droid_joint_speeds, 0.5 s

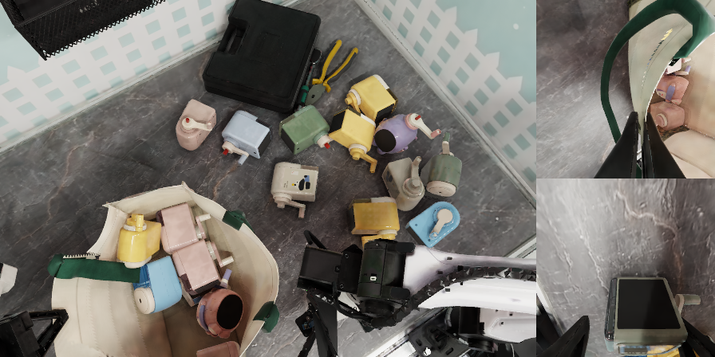R joints 45 81 44 -54 4 -46, 149 -168 49, 2 -7 -100, 100 2 2, 76. L joints 5 94 82 -67 39 18, 335 232 194, 20 -60 -78, -31 -79 53, 3. Camera 160 1 820, 29 -18 -94, -53 -85 0

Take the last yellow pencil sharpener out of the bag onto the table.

[0.03, -0.12, 0.26, -0.37, 0.02, -0.01, 0.19, 0.00, 0.00, 0.00, 0.00, 0.00, 0.00, 1.00]
